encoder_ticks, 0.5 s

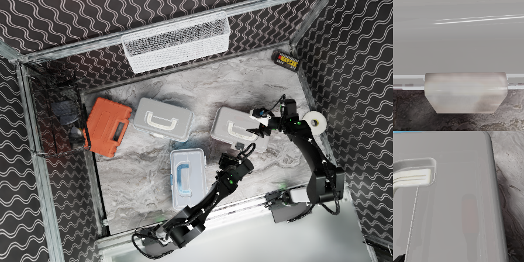R joints -5 96 62 -30 -46 -50, 377 -217 127, 36 69 -63, 85 -53 -9, 77. L joints -65 113 74 -18 -20 -26, 256 -103 63, 52 -31 -79, -54 -84 -2, 61. Camera 212 85 1246, 17 -4 -98, -26 -97 0
1992,3140,2750,1709,1526,1483,77,1308,3337,2888,1843,1824,1755,61

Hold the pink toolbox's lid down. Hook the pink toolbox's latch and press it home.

2000,3132,2742,1706,1534,1487,71,1304,3334,2843,1957,1795,1759,62
